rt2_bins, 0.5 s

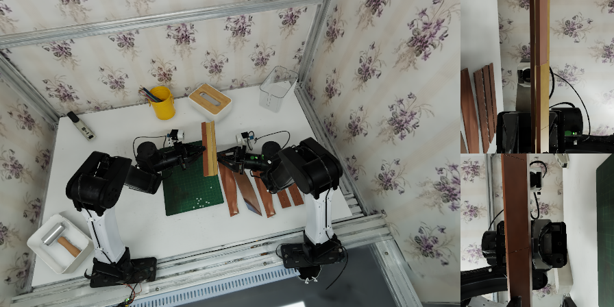R 330 -29 127, 26 97 -2, -3 -2 -100, 25. L 361 31 136, 26 -97 -1, 2 -1 100, 4. Camera -96 -36 877, 50 -3 -86, -9 -100 -1

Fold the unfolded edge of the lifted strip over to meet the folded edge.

0 128 128 128 128 128 128 180 128 128 128 128 128 128 255
